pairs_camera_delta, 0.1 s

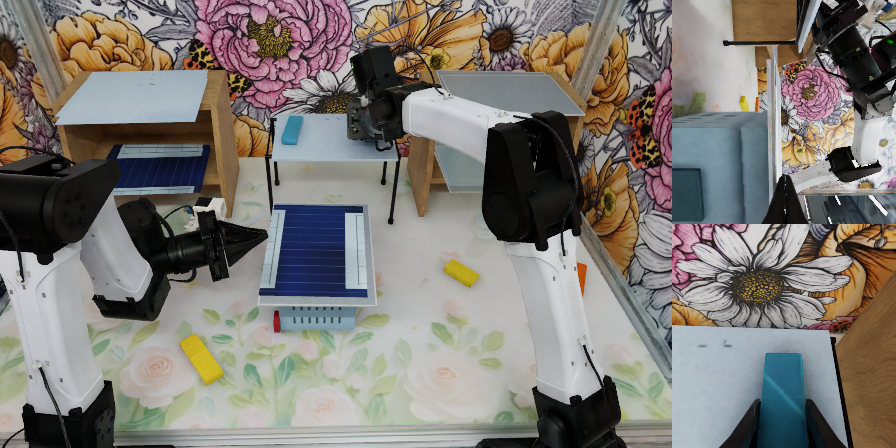R 67 -195 923, -5 -12 99, 100 -2 5, 29. L -126 19 766, 94 -21 26, 1 -74 -67, 0. Camera 664, 2 -75 -66

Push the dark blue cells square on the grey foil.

R: rotation rx=-0.1 ry=+0.0 rz=-0.1 grip=-9 | L: position x=-2 y=+2 z=+0 rotation rx=-0.6 ry=+0.0 rz=-0.1
